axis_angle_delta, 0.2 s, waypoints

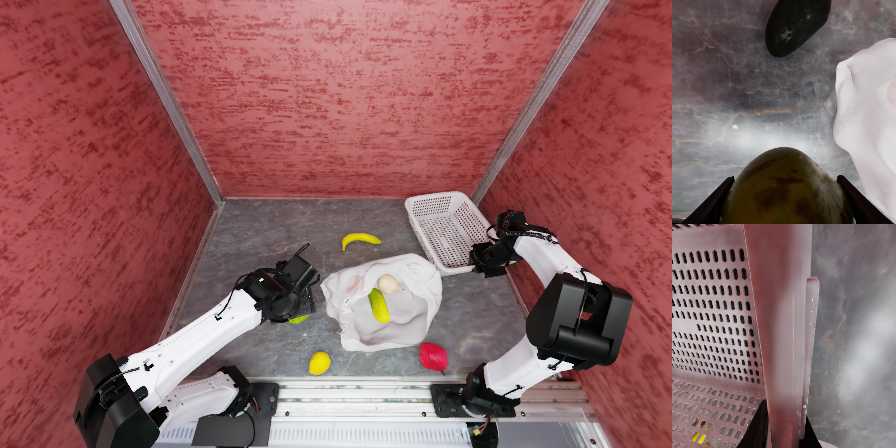R 346 -392 99, 21 6 -98, -96 -18 -22, 14. L 201 163 122, 26 -8 -96, 23 -96 15, 69. Camera -51 57 799, 63 0 -77, 0 -100 1

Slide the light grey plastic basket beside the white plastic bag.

right position: -3.4 -1.6 -0.4; rotation: -0.09 0.06 -0.99 9.9; gripper: 1.1
left position: -0.2 0.3 4.5; rotation: -0.21 -0.48 -0.85 8.5; gripper: 6.5
